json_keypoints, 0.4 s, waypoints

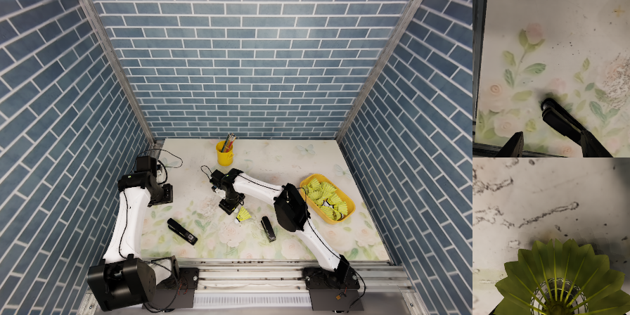R 289 77 20, -1 0 -100, 78 -63 0, 62. L 247 348 189, 30 5 -95, 17 -99 0, 52. Camera -122 62 883, 64 0 -77, 0 -100 0
{"right": {"points": [290.2, 76.7, 139.9, 257.6, 102.1, 20.0, 321.3, 51.0, 19.7]}, "left": {"points": [211.1, 342.2, 303.5, 252.7, 312.3, 189.1, 240.7, 383.6, 188.9]}}

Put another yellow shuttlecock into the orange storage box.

{"right": {"points": [289.9, 73.8, 135.6, 258.2, 99.0, 15.6, 320.7, 47.4, 15.6]}, "left": {"points": [211.1, 342.2, 303.4, 252.8, 312.3, 189.0, 240.8, 383.9, 189.0]}}
